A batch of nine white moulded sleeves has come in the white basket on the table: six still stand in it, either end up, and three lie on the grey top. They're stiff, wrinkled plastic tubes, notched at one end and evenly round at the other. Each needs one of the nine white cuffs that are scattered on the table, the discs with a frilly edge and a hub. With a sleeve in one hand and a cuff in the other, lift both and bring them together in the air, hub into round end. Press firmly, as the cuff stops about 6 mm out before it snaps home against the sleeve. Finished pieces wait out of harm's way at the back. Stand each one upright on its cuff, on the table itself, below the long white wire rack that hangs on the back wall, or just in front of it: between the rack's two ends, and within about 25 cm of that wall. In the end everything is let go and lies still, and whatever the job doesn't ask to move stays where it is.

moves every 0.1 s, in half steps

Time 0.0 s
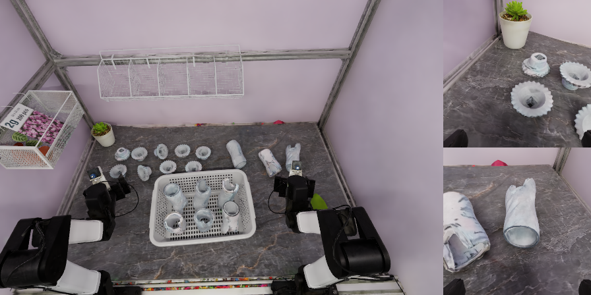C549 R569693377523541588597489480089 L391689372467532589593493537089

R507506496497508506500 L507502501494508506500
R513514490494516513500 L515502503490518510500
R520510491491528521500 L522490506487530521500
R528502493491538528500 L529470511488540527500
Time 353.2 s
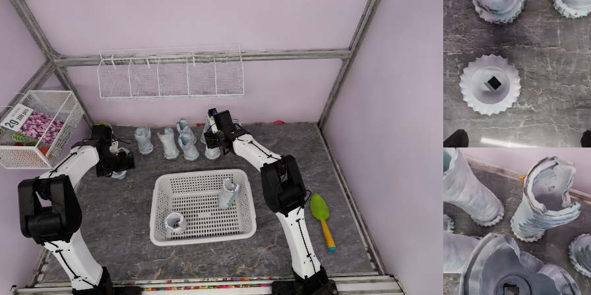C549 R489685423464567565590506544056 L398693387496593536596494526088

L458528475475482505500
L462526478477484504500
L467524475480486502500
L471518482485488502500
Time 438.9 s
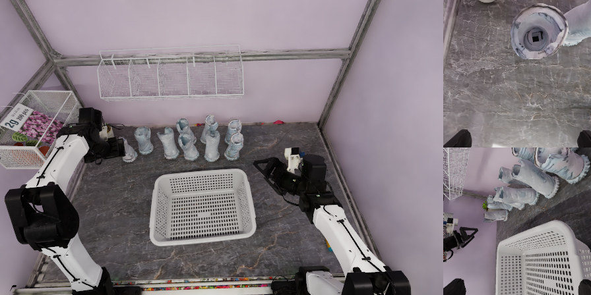C549 R531662364431537563547588501088 L394672389487589543596502526083

L506482490
L506482490
L506482490
L505482493
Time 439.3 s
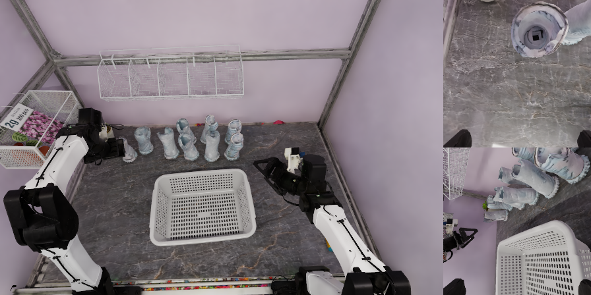C549 R531662364431537563547588501088 L394671388487589543596502526083

L505484497
L503492498
L504500500
L504504500
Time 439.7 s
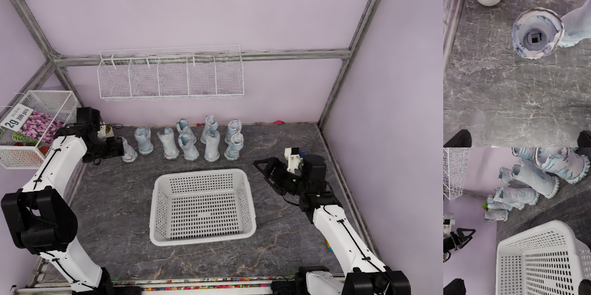C549 R531662364431537563547588501088 L394670388487588545596501527083

L504504500
hold
hold
hold
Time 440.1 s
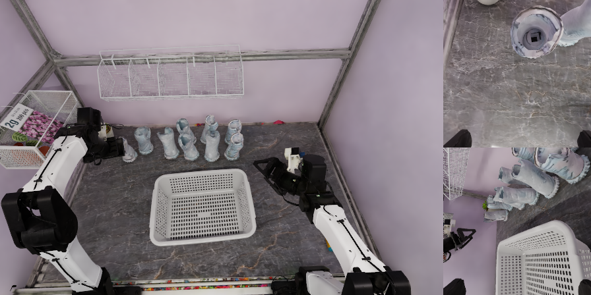C549 R531662364431537563547588501088 L395670387487589544596501527083

hold
hold
hold
hold
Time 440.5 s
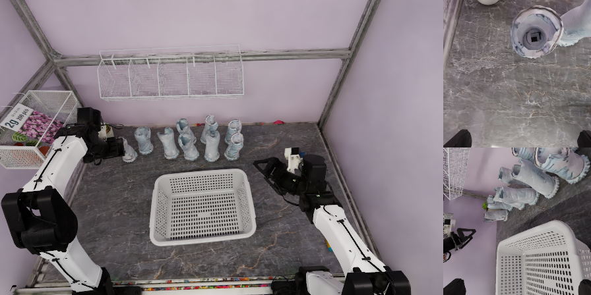C549 R531662364431537563547588501088 L395670387487589544596501527083

hold
hold
hold
hold
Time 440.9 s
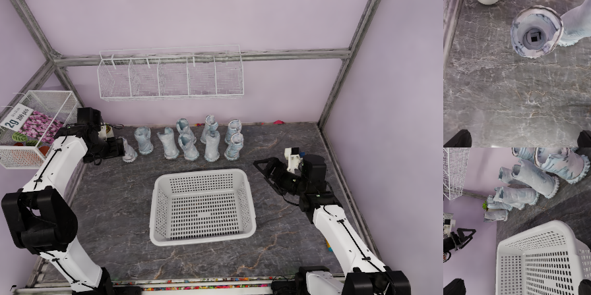C549 R531662364431537563547588501088 L395670387487589544596501527083

hold
hold
hold
hold
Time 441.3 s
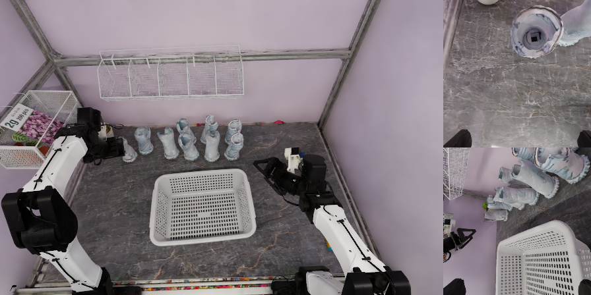C549 R531662364431537563547588501088 L395670387487589544596501527083

done
